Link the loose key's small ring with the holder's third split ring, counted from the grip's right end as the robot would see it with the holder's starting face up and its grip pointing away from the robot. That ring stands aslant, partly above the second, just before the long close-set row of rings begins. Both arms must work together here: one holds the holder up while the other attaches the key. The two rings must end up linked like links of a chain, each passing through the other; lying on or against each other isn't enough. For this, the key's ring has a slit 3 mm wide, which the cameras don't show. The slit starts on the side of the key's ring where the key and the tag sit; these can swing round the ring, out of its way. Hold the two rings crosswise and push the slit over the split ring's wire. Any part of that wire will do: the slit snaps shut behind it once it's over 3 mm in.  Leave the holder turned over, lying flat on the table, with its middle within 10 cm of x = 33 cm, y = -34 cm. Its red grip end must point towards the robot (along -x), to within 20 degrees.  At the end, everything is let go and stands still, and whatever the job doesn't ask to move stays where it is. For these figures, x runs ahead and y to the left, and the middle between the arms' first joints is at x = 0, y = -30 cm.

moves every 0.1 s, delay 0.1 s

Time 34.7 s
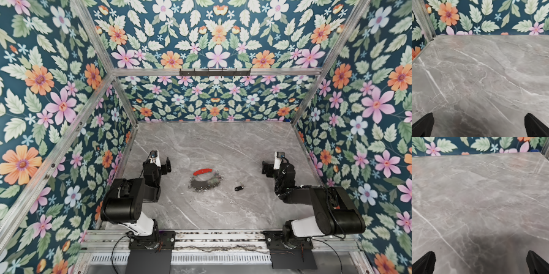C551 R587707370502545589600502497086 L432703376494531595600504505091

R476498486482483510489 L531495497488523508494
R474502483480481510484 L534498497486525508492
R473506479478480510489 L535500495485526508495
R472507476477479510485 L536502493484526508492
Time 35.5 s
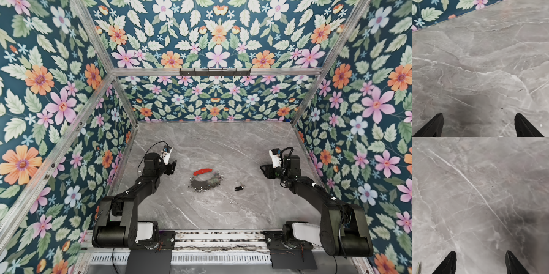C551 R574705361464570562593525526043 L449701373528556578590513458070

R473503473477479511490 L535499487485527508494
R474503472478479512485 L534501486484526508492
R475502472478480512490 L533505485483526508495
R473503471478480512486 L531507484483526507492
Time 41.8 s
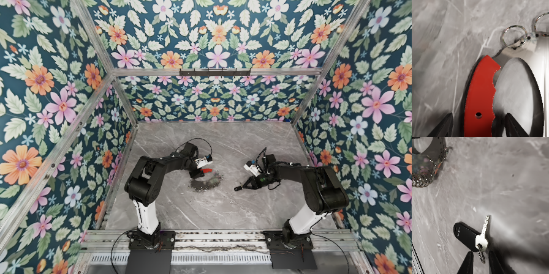C551 R548721340430572499565564540015 L490723364547587516535498406053

R500499501501500500485 L500500499500500500460
L500500499500500500465
L500500499500500500472
L500500499500500500472
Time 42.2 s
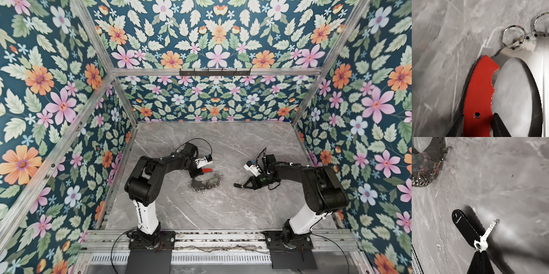C551 R548722340431572499565564540002 L490723364547587516535498406028

L500500499500500500472
R500493503503500501499 L500493501502500499490
R499487505506500501499 L501487502503500499490
R499473509512500502499 L502473505507500497490
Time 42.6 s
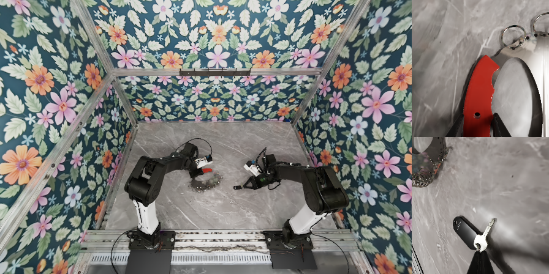C551 R548721341430572499565564541002 L490723364548586516535498406028

R498462513516500503499 L504459509511500495490
R498463509514503504499 L504445509517502495490
R497471504509505504499 L505437509521504496490
R497481500504505504499 L504444506520504497490
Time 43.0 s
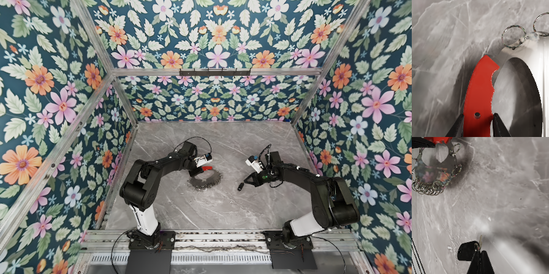C551 R547711344429569511564558550002 L490715364550584522535504406028

R496484499502506505499 L504447505521505498490
R496482501503507505499 L503448504522505499490
R495482501503506505499 L502451505521504499490
R495479502504506506499 L504444507523505498490
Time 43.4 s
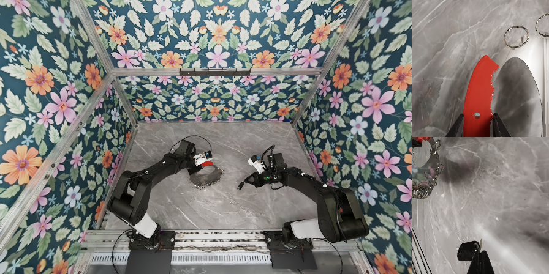C551 R547705342427566518566559547002 L491701363552578534530521407028

R495478503504507506499 L503441508525505498490
R496481502504507506499 L503446508523504498490
R495478503504507506499 L504443507525505498490
R495477504505508506499 L504441507527505498490
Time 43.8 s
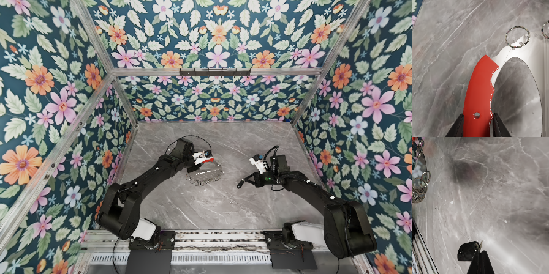C551 R546701341426563524566561545002 L491691363554572543526535410028

R495481504504506505499 L504447507524504498490
R495479504505507505499 L504450508527505497490
R495478505505509505499 L504453509530505496490
R494475504506510506499 L504454509533506496490
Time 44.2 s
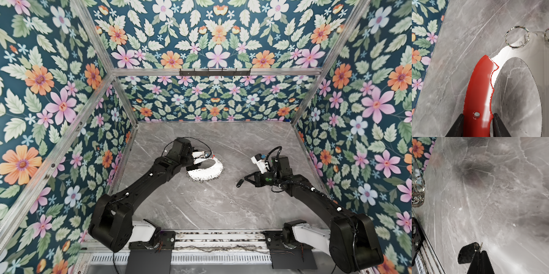C551 R544695340425558531566563542002 L491682362557563553520552417028

R494472505507511507499 L505448509536506496490
R493472507507512507499 L507442511538507495490
R493473508507512507499 L507439511539507494490
R491473509505513508499 L506438510540507494490
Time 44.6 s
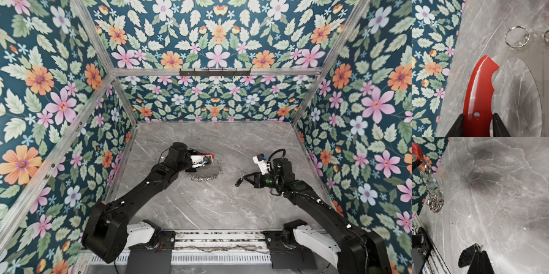C551 R541688338424552539565565539001 L492677362561550561514570430028

R491472510503515509499 L506437508540507493490
R491471510502515510499 L506436506540508493490
R491471510502516510499 L506433505541508493490
R490471511502517510499 L505432503541508493490
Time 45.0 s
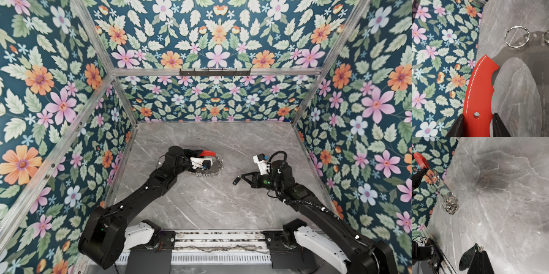C551 R538684338425548546565569533001 L493672363566535566510584446028

R489471511502517511499 L502431502542508492490
R489469512502517511499 L501431500542508492490
R489467514503518512499 L501431499542508492490
R488464514504518513499 L502433498542508493490
